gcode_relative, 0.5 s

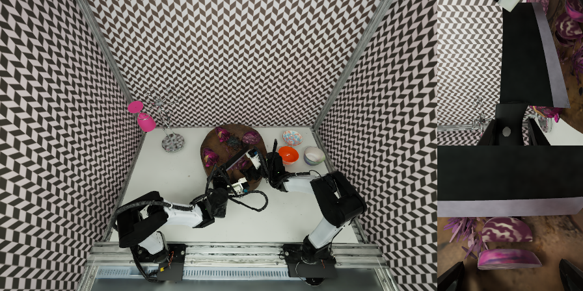R 385 -82 90, 60 61 -51, 72 -70 0, 94. L 292 47 197, 99 -8 -7, -7 0 -100, 31. Camera -112 46 882, 62 2 -78, 1 -100 -2

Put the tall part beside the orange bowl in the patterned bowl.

T1 G91 G1 X-24.9 Y-42.0 Z24.1 A-1.1 B2.1 C-3.6 S94.4
T2 G91 G1 X0.0 Y-0.5 Z0.5 A0.1 B0.0 C-0.2 S0.0
